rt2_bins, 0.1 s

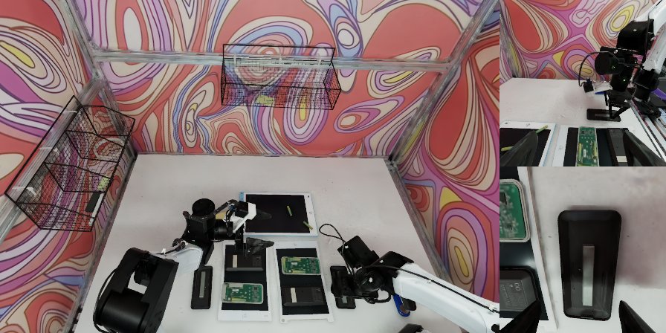R 171 -205 44, 13 8 -99, -6 -99 -9, 74. L 284 34 211, 0 -100 -2, -100 0 3, 79. Camera -87 114 894, 66 -4 -75, -3 -100 3

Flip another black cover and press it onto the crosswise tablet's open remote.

0 128 128 128 128 128 128 47 128 128 128 128 128 128 31
